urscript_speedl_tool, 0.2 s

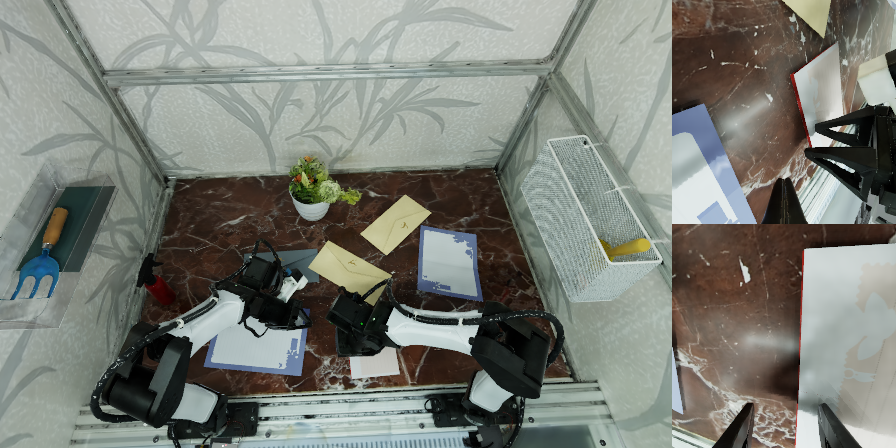R 24 948 260, -27 96 5, 96 27 9, 45. L -76 908 308, 72 69 -6, 67 -71 -22, 0. Camera 968, 0 83 56, 100 1 0

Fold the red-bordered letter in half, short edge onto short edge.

speedl(in_tool([0.013, 0.001, -0.096, 0.01, 0.25, -0.06]), a=5) # right
rq_move(134) # right
speedl(in_tool([0.002, -0.003, 0.001, 0.00, -0.01, -0.03]), a=5) # left
rq_move(255) # left
